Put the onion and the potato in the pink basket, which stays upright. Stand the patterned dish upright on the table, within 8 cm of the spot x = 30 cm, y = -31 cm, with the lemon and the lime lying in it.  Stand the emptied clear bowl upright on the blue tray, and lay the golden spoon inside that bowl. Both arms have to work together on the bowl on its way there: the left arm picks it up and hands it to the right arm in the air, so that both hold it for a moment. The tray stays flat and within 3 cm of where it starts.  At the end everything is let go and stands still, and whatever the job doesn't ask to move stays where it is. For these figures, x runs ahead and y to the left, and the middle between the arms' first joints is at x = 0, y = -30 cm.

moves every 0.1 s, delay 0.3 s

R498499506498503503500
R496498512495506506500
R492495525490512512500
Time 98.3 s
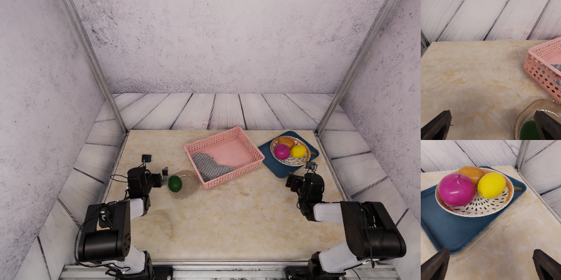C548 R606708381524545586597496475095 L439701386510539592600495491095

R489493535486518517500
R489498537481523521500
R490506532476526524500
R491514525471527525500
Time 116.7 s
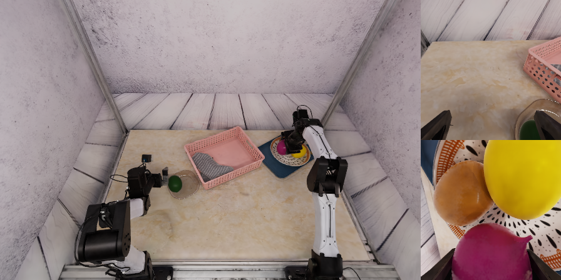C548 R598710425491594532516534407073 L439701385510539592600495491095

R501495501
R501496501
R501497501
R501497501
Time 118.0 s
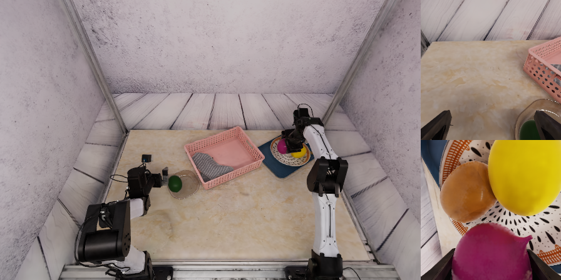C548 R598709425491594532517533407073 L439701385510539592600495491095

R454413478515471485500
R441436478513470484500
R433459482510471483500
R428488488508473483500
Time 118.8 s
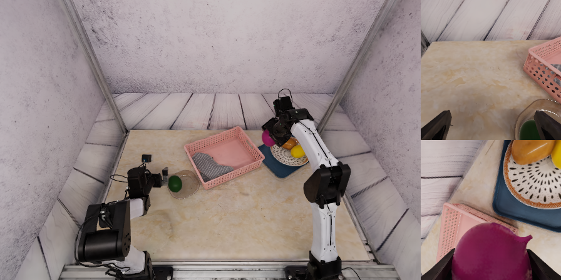C548 R564682414493589544570536439073 L439701385510539592600495491095

R434532522514477486500
R435546523512478485500
R435550524512478486500
R436542524513478488500
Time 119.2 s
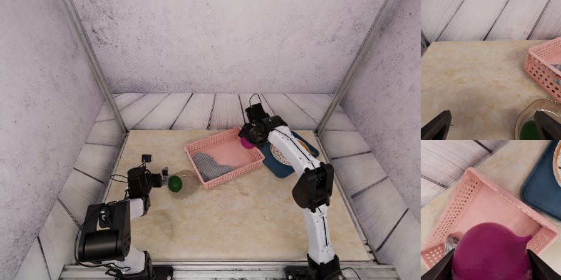C548 R543684414491585552586533461073 L439701385510539592600495491095

R437529525515478490500
R450521524515483493500
R463521519513487495500
R481522513509493497500
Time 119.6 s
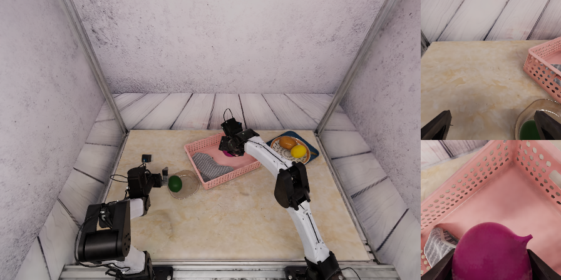C548 R522704418490584553597520486073 L439701385510539592600495491095

R491521512507497499500
R496521510505499500500
R498523507504500500500
R498518506503501501500
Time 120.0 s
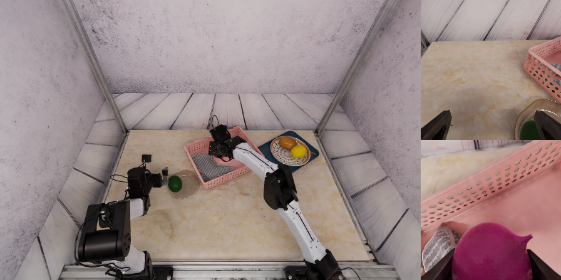C548 R511712421487580559599515502073 L439701385510539592600495491095

R498514505
R498508506503501501519
R498506505503501501519
R499508504502501501512
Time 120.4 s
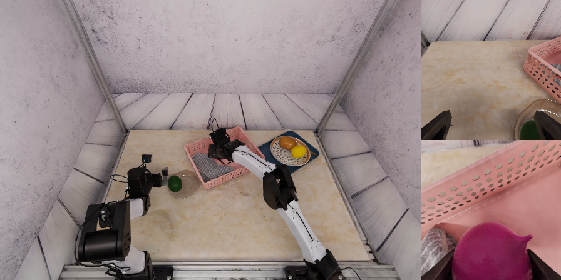C548 R511716422487579560599514503073 L439701385510539592600495491095

R499509503
R500508502
R500507501
R500505500
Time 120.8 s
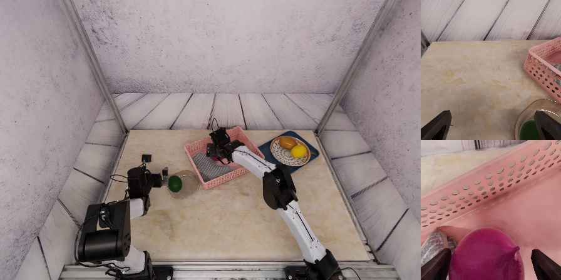C548 R511716423486578562599515503092 L439701385510539592600495491095

R500504500
hold
hold
hold
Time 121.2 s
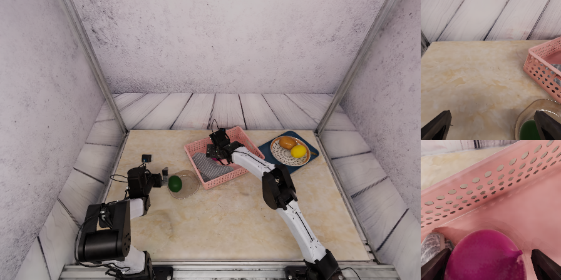C548 R511717423486577562599515503092 L439701385510539592600495491095

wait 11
R502487500
R504476500
R511452497500498498500
R517433494500496497500
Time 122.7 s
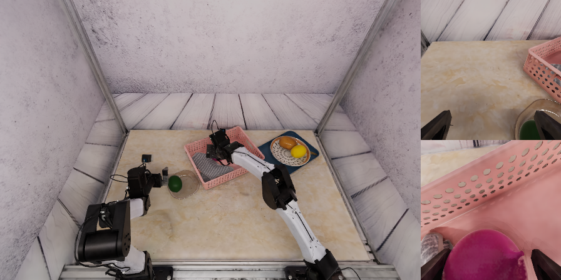C548 R511718423487578562599515502092 L439701385510539592600495491095

R529419487500491492500
R540407482501486490500
R557411486501482487500
R568421491501479485500
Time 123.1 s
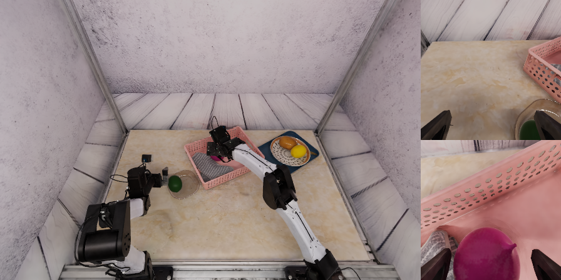C548 R512711422488579560599512504092 L439701385510539592600495491095

R577451500499478483500
R581476505497477482500
R579494506496476482500
R576499505497475483500
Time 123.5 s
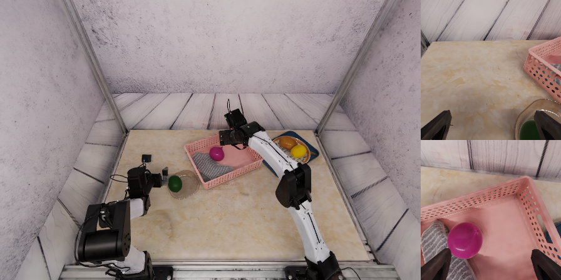C548 R529687421490579560599500517092 L439701385510539592600495491095

R571501502498474484500
R568499503500474485500
R566501504502473486495
R566502506504473487495
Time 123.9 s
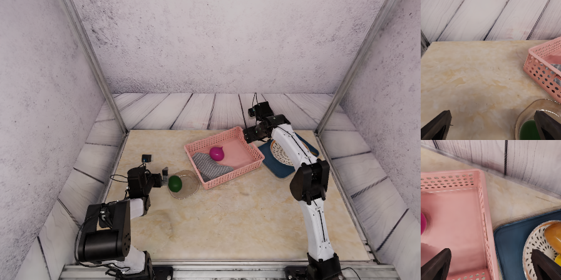C548 R562691427497585552592483534092 L439701385510539592600495491095

R564505505505474487493
R562506506506474487500
R552503507506476488500
R543500508506478490500
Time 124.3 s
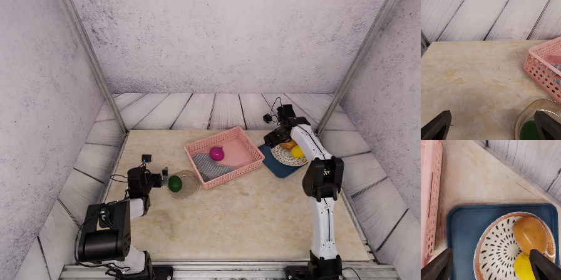C548 R585699428499588547582474550086 L439701385510539592600495491095

R529500507505481493500
R517504505503484495500
R504506503501488498500
R496506502501491500500
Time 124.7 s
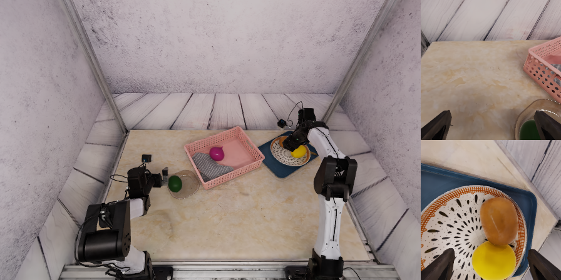C548 R606703429502587549569464562083 L439701385510539592600495491095

R494503501501494501500
R494500501501495502500
R494501500500496502500
R494502499500496503500
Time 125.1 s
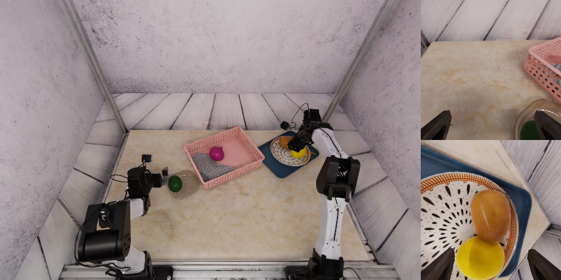C548 R610704430502587550562460567083 L439701385510539592600495491095

R495502499500497502500
R497502499
R498502499
hold
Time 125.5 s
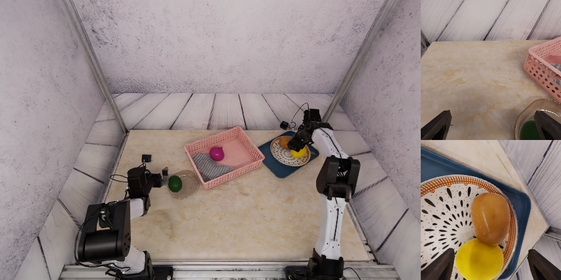C548 R609704430499586551560460569083 L439701385510539592600495491095

hold
hold
hold
hold
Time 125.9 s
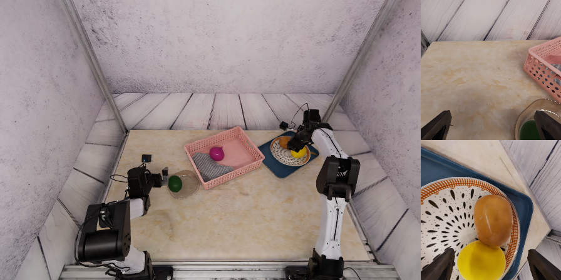C548 R608704430498586550560461570083 L439701385510539592600495491095

hold
R501505506501502503500
R502511511502503506500
R501519517503504507500
R500524521503504507500
R501522522503504505500
R501516524504503503500
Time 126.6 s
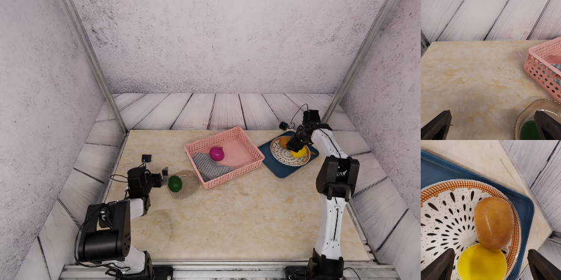C548 R608706431496586551561462569083 L439701385510539592600495491095

R501511522504502502500
R500510521504501501500
R499509517503501501500
R499508514
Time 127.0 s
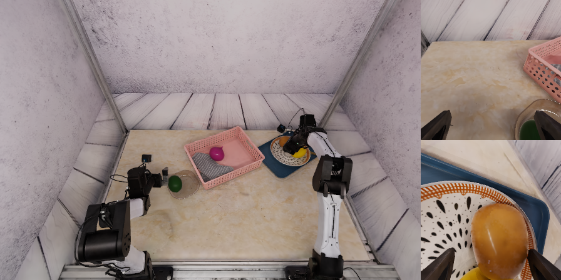C548 R608717436494586551564464568083 L439701385510539592600495491095

R500503510
R500499507
R500497505501502501494
R500498505501501501494
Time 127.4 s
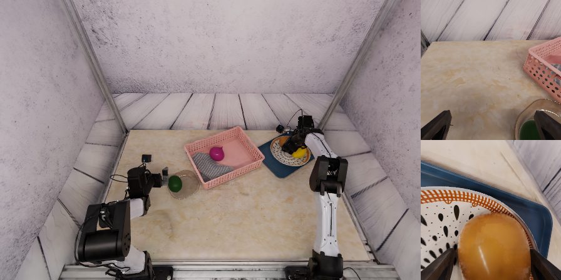C548 R608720439494585552564463567083 L439701385510539592600495491095

R500498505501501501489
R500499503500501501489
R499500501500501501489
R500501500500501501489
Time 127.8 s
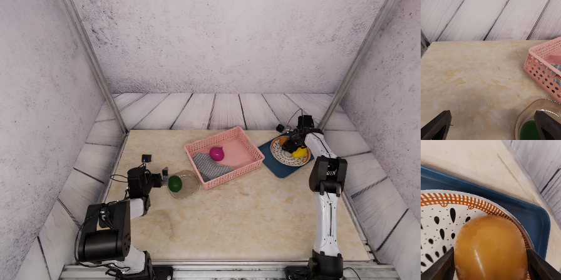C548 R608720441494584553565462566074 L439701385510539592600495491095

R500501500500501501489
R500501500500500500489
R500501500500500500489
R500501500500500500494
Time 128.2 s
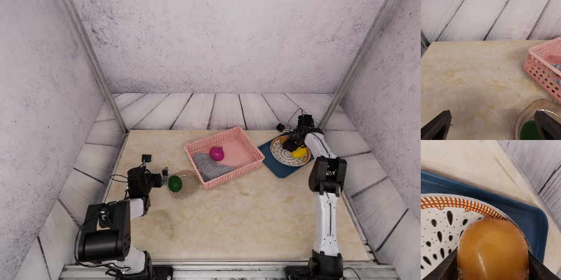C548 R608719441494584553566463566067 L439701385510539592600495491095

R500501500500500500494
R500501500500500500494
R500501500500500500504
hold
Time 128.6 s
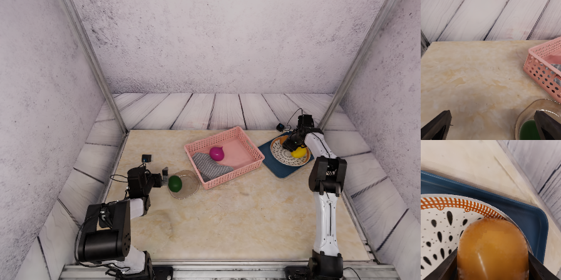C548 R608719441494584553566463566066 L439701385510539592600495491095

hold
R499490498
R499480496
R489463488499501501500
R479446481499502501500
R461433471499505502500
R447422465500506502500
R440421462501508502500
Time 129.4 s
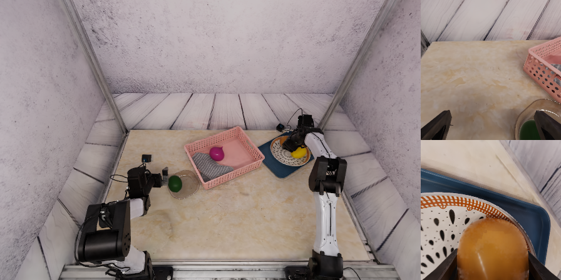C548 R607719440494586551566465566066 L439701385510539592600495491095

R440428462501510502500
R443442460498512503500
R445452459496514503500
R443462460495514503500
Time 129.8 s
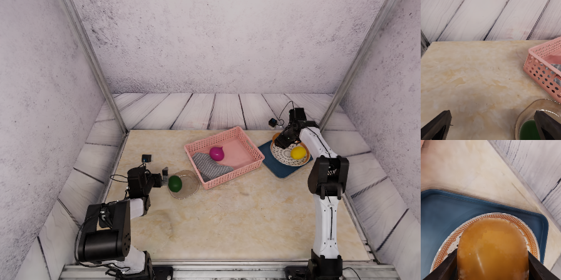C548 R589702431492586550569468565066 L439701385510539592600495491095

R440465462496514502500
R438472470498515502500
R437479476500516503500
R447506487499516503500
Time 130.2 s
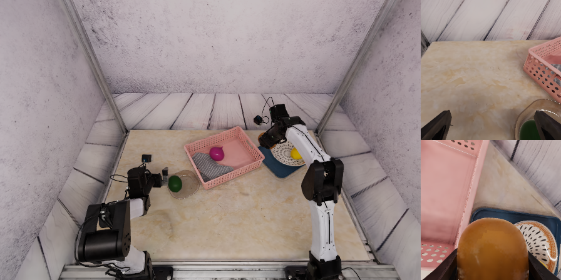C548 R564693419493589545576476561066 L439701385510539592600495491095

R457538495496517502500
R473563503494516501500
R482568511496515501500
R490553514500512501500
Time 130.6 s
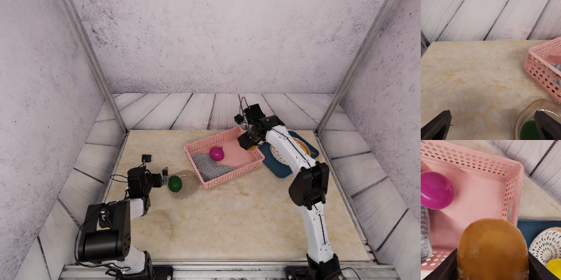C548 R540691413492589545582480554066 L439701385510539592600495491095

R493541514503510501500
R497527511505507500500
R498520508505504500500
R499515506505502499500
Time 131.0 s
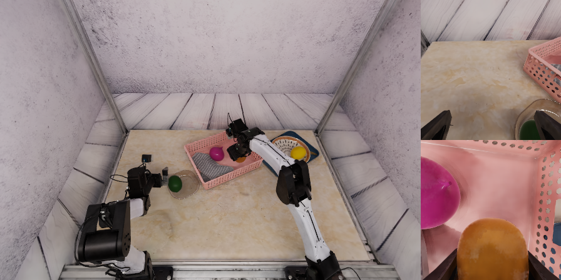C548 R535712414496592538587485546066 L439701385510539592600495491095

R499513506504501499500
R500507505504501498500
R500502505503501498500
R501499503503501498516
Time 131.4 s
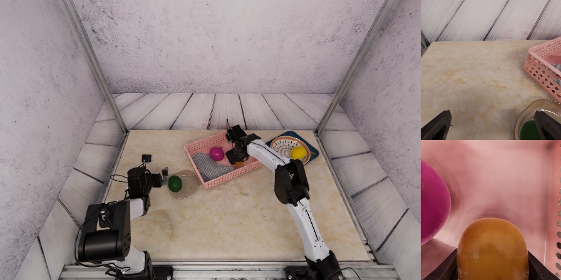C548 R534721415496592539589485543066 L439701385510539592600495491095

R502499502502501498516
R502499501502501498511
R503500500501501497500
R502500499501501497500
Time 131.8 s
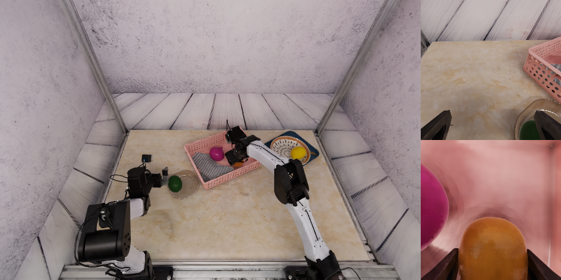C548 R534722416495591541589485542076 L439701385510539592600495491095

hold
hold
hold
hold
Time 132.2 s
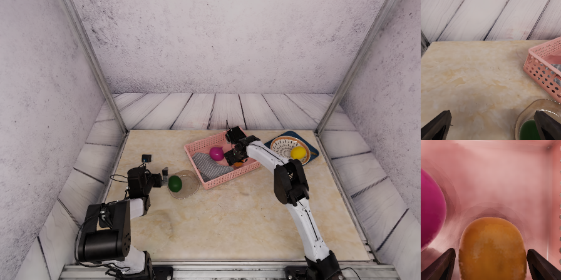C548 R534722417497591542589483542082 L439701385510539592600495491095

hold
hold
hold
R499488499
